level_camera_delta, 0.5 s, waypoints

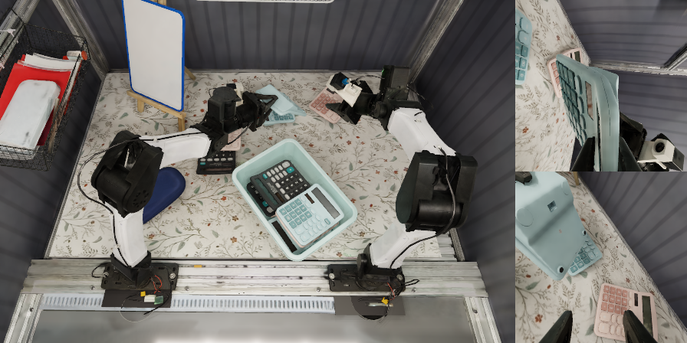R 218 684 590, -60 51 61, 50 -36 79, 43. L 39 686 583, 77 19 61, 13 -98 14, 16. Camera 870, 0 89 46, 100 0 0

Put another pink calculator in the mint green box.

R610568573441536560499 L523401421555530551484
